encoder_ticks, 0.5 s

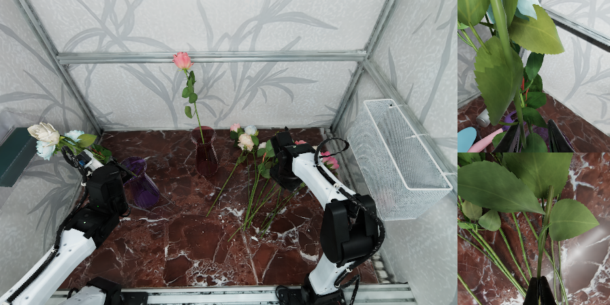R joints 12 98 79 -59 9 63, 356 -254 119, 23 -10 -97, -77 -63 -12, 3. L joints -18 56 43 -1 -45 -32, 336 313 284, 88 44 -19, 48 -80 36, 30. Camera -114 -51 882, 63 -1 -78, -2 -100 0
2188,3160,2947,1381,2148,2762,3,1841,2690,2532,2037,1541,1681,30

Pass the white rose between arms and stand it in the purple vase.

2284,3138,3081,1337,2213,2721,0,1703,2611,2520,1900,1406,1612,32
